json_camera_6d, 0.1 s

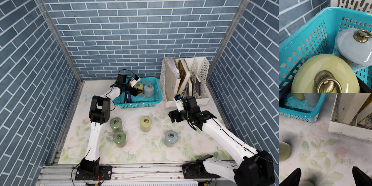R 234 126 835, -20 4 98, 94 -28 20, 89. L -10 -41 1083, 75 -2 66, 51 65 -56, 81. Camera 883, -2 -63 -78
{"right": {"position": [0.234, 0.126, 0.835], "rotation": [-0.285, -0.958, -0.018, 0.937, -0.283, 0.205], "gripper": 0.089}, "left": {"position": [-0.010, -0.041, 1.083], "rotation": [0.419, -0.764, -0.491, 0.515, 0.645, -0.565], "gripper": 0.081}}

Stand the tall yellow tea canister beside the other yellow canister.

{"right": {"position": [0.234, 0.126, 0.835], "rotation": [-0.285, -0.958, -0.018, 0.937, -0.283, 0.205], "gripper": 0.090}, "left": {"position": [-0.014, -0.061, 1.052], "rotation": [0.420, -0.768, -0.484, 0.519, 0.641, -0.566], "gripper": 0.066}}
